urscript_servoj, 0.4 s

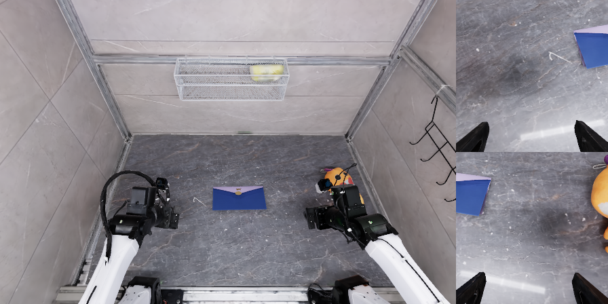R joints 13 53 44 -45 1 2, 245 -250 152, 56 12 -82, 19 -98 -1, 89. L joints -4 52 43 -47 3 5, 246 278 150, 55 -10 -83, -17 -99 0, 89. Camera -112 65 905, 64 0 -77, 0 -100 1
servoj([0.2282, 0.9264, 0.7603, -0.7938, 0.0206, 0.0285]) # right
rq_move(2) # right
servoj([-0.0681, 0.9135, 0.7512, -0.8177, 0.0468, 0.0858]) # left
rq_move(4) # left

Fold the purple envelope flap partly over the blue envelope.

servoj([0.2215, 0.9379, 0.7660, -0.7960, 0.0326, 0.0256]) # right
rq_move(0) # right
rq_move(0) # left
